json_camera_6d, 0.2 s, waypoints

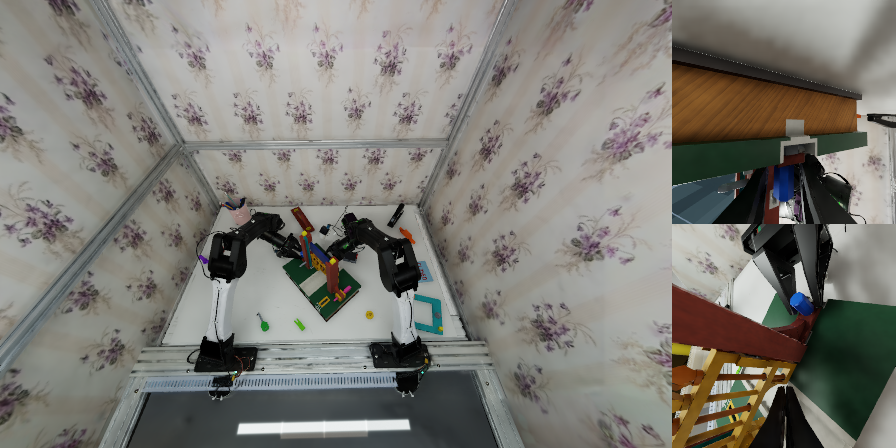R -49 147 895, -79 55 28, 21 -19 96, 0. L -154 134 939, 82 54 19, 32 -71 63, 27. Camera 883, 0 -65 -76
{"right": {"position": [-0.049, 0.147, 0.895], "rotation": [-0.575, -0.817, -0.035, 0.207, -0.187, 0.960], "gripper": 0.000}, "left": {"position": [-0.154, 0.134, 0.939], "rotation": [-0.468, 0.457, 0.756, 0.320, -0.709, 0.628], "gripper": 0.027}}

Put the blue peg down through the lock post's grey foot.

{"right": {"position": [-0.049, 0.147, 0.895], "rotation": [-0.576, -0.817, -0.035, 0.207, -0.187, 0.960], "gripper": 0.000}, "left": {"position": [-0.181, 0.116, 0.931], "rotation": [-0.467, 0.440, 0.767, 0.332, -0.717, 0.613], "gripper": 0.046}}
